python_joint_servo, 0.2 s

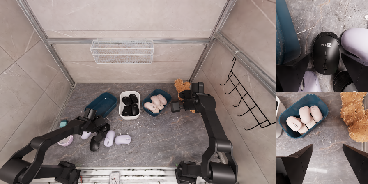R joints -10 82 74 -54 -7 -14, 343 -340 195, 47 5 -88, 11 -99 0, 65. L joints -17 84 38 -22 10 41, 273 195 27, 31 -26 -91, -84 -53 -13, 69. Camera -48 -56 803, 65 -1 -76, -1 -100 0
right.servo_j([-0.167, 1.434, 1.295, -0.951, -0.125, -0.240])
right.gripper.move(0.065)
left.servo_j([-0.288, 1.463, 0.659, -0.384, 0.166, 0.710])
left.gripper.move(0.069)

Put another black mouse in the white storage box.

right.gripper.move(0.067)
left.servo_j([-0.291, 1.475, 0.647, -0.359, 0.163, 0.704])
